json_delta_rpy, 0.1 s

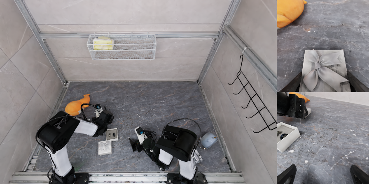R 241 -44 36, 76 54 -37, 58 -82 0, 94. L 385 199 19, 75 25 -61, 33 -94 2, 73. Camera -129 -57 880, 65 0 -76, 0 -100 0

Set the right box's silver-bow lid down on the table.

{"right": {"grip": 1.00}, "left": {"position": {"x": 0.2, "y": -0.1, "z": 0.3}, "grip": 0.75}}
